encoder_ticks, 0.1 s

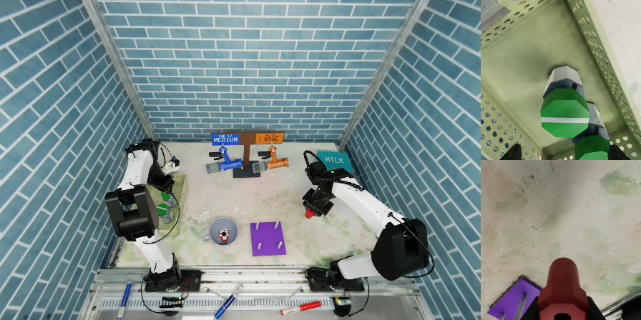R joints 16 83 64 -70 0 60, 234 -239 124, 2 1 -100, -70 -71 -2, 36. L joints 14 104 92 -77 0 45, 329 389 144, 1 0 -100, -51 -86 0, 68. Camera -128 61 883, 64 -1 -77, 0 -100 1
2226,2991,2780,1249,2049,2736,36,2212,3233,3091,1173,2050,2558,68

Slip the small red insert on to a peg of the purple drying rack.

2297,3027,2837,1216,2054,2851,0,2212,3233,3091,1173,2050,2558,68
